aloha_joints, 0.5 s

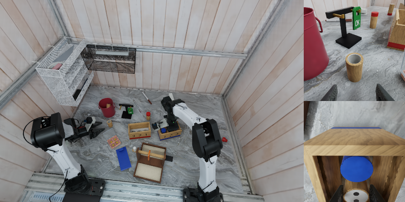R joints 27 118 94 -65 1 -82, 350 -127 72, 1 0 -100, 95 32 1, 35. L joints 31 114 41 6 75 66, 341 316 45, 58 -78 -25, -80 -60 0, 52. Camera -106 -41 880, 64 4 -77, 9 -100 2
[0.537, 1.982, 0.714, 0.107, 1.304, 1.149, 0.56, 0.477, 2.062, 1.637, -1.131, 0.020, -1.430, 0.37]

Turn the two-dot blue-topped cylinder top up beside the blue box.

[0.535, 1.960, 0.712, 0.112, 1.308, 1.121, 0.56, 0.477, 2.062, 1.637, -1.132, 0.016, -1.430, 0.37]
